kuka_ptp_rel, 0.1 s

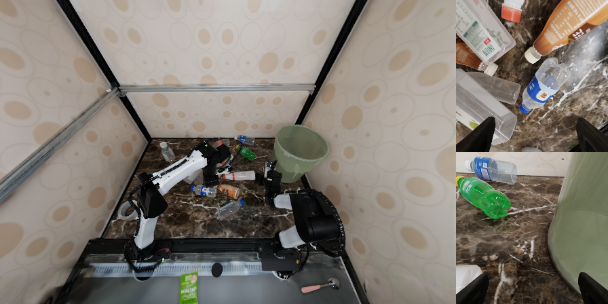R joints 5 90 23 39 12 0, 382 -303 70, 88 -12 -47, -9 -99 9, 95. L joints -45 122 118 -87 -9 26, 298 33 151, 10 12 -99, -95 -29 -13, 84. Camera -59 -59 799, 64 -1 -77, -1 -100 1

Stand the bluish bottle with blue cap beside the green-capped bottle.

L: PTP_REL {A1 -1.31, A2 0.18, A3 -0.17, A4 0.24, A5 0.46, A6 -2.03}
L: GRIP(84.8)
